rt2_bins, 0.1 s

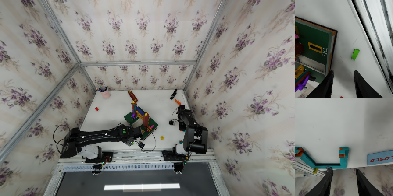R 212 -406 61, -7 -33 -94, 97 -25 1, 45. L 117 42 102, 25 -7 -97, -81 53 -25, 41. Camera -128 -71 883, 65 -1 -76, -2 -100 0

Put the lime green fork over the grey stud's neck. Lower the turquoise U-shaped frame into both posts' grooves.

0 128 128 128 128 128 128 115 125 124 125 137 131 120 129
